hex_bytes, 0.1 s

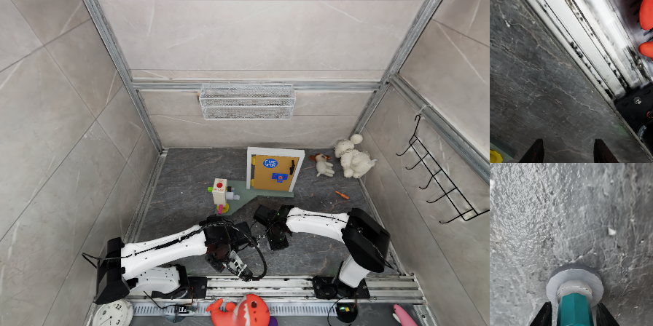R 129 864 280, -1 100 -1, -23 1 97, 38. L -71 769 193, 0 100 0, -63 0 -77, 40. Camera 901, 0 77 64, 100 0 0

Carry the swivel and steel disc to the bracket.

7FB8038008088045B8965800800800800800800905
